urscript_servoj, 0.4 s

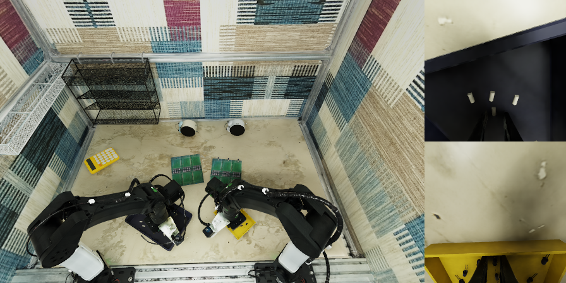R joints 45 92 50 -48 1 -81, 179 -131 17, -1 -1 -100, 81 59 -1, 13. L joints -47 92 51 -48 -1 91, 175 120 20, 0 0 -100, -67 75 0, 19. Camera -127 -61 884, 63 -1 -77, -3 -100 -1
servoj([0.7911, 1.6128, 0.8695, -0.8347, 0.0144, -1.4213]) # right
rq_move(218) # right
servoj([-0.8287, 1.6099, 0.8848, -0.8406, -0.0126, 1.5905]) # left
rq_move(203) # left

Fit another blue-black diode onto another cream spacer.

servoj([0.7917, 1.6283, 0.8728, -0.8362, 0.0139, -1.4230]) # right
rq_move(222) # right
servoj([-0.8301, 1.6299, 0.8883, -0.8349, -0.0124, 1.5843]) # left
rq_move(206) # left
